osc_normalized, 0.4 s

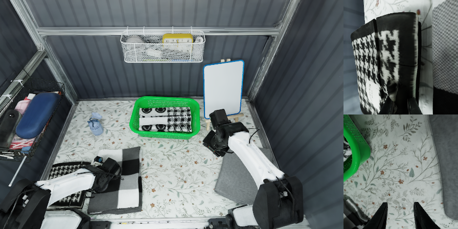R 295 -234 149, 29 10 -95, -61 -75 -26, 36. L 186 345 40, 28 67 -69, 1 -72 -70, 14. Camera -122 -53 895, 64 -1 -77, -2 -100 -1

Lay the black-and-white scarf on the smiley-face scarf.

[-0.177, -0.216, -0.032, -0.109, 0.159, 0.220, 0.06, 0.000, 0.000, 0.000, 0.000, 0.000, 0.000, 1.00]
